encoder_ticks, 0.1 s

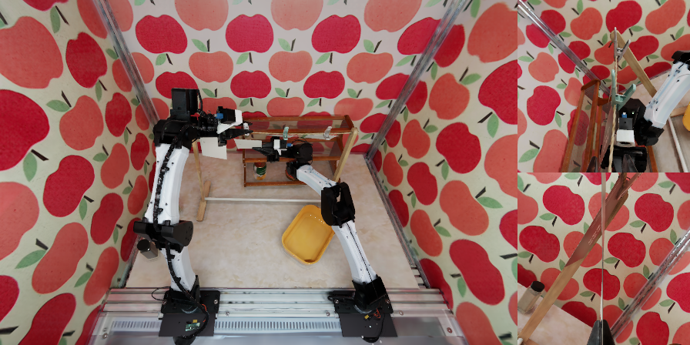R joints 24 151 128 68 -70 9, 479 78 305, -16 95 26, 82 -2 57, 1. L joints -8 109 143 -62 67 64, 378 99 484, 23 -96 -18, -80 -8 -59, 15. Camera -122 69 882, 64 0 -77, 0 -100 1
2319,3761,3509,2826,1256,2148,1,1955,3290,3674,1345,2808,2773,15

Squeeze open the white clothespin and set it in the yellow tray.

2332,3678,3285,2917,1290,2046,0,1949,3197,3552,1412,2784,2737,9
